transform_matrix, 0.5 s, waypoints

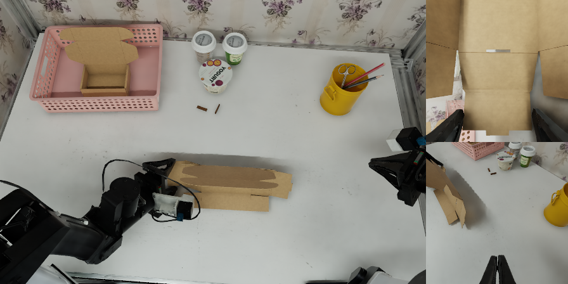R 249 -340 179, 53 63 -57, 76 -65 -1, 0. L 276 96 44, 71 -55 -44, -51 3 -86, 76. Camera -24 -2 842, 44 0 -90, -1 -100 0
right matrix: 0.378 0.758 0.532 0.249 0.424 -0.653 0.628 -0.340 0.823 -0.012 -0.568 0.179; gripper: 0.000
left matrix: -0.485 -0.514 0.708 0.276 -0.834 0.026 -0.552 0.096 0.265 -0.858 -0.441 0.044; gripper: 0.076

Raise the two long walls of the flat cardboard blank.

right matrix: 0.378 0.758 0.532 0.249 0.423 -0.652 0.629 -0.339 0.823 -0.012 -0.567 0.179
left matrix: -0.484 -0.503 0.716 0.278 -0.833 0.013 -0.554 0.095 0.269 -0.864 -0.425 0.048; gripper: 0.071
